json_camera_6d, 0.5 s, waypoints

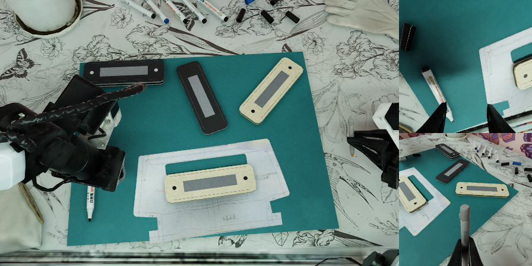R 276 11 653, -71 -30 63, 59 -75 31, 8. L -165 70 664, 16 28 95, 96 17 -21, 48. Camera 712, 0 -39 -92
{"right": {"position": [0.276, 0.011, 0.653], "rotation": [-0.378, -0.592, -0.711, 0.589, -0.747, 0.309], "gripper": 0.008}, "left": {"position": [-0.165, 0.070, 0.664], "rotation": [0.217, -0.945, 0.243, 0.963, 0.166, -0.213], "gripper": 0.048}}

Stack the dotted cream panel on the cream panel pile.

{"right": {"position": [0.276, 0.011, 0.652], "rotation": [-0.378, -0.592, -0.712, 0.589, -0.747, 0.308], "gripper": 0.000}, "left": {"position": [-0.058, 0.059, 0.658], "rotation": [0.687, -0.664, -0.295, 0.547, 0.740, -0.392], "gripper": 0.067}}
